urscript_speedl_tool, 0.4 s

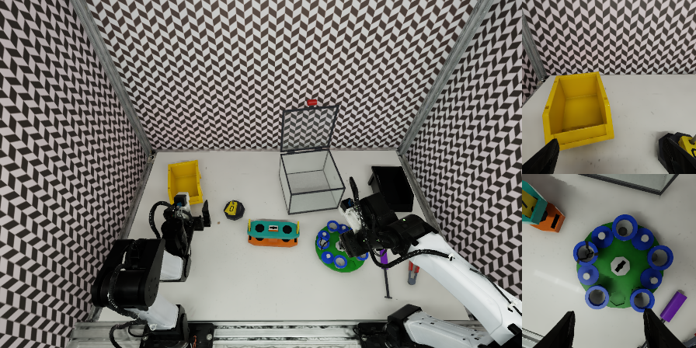R 259 735 344, -16 92 36, 92 0 39, 59. L -242 757 490, 1 16 99, 100 -1 -1, 94. Camera 886, -1 77 63, 100 1 0

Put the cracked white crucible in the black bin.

speedl(in_tool([0.033, -0.060, 0.082, -0.01, 0.01, 0.03]), a=5) # right
rq_move(93) # right
speedl(in_tool([0.000, 0.000, 0.000, 0.00, 0.00, 0.00]), a=5) # left
rq_move(0) # left
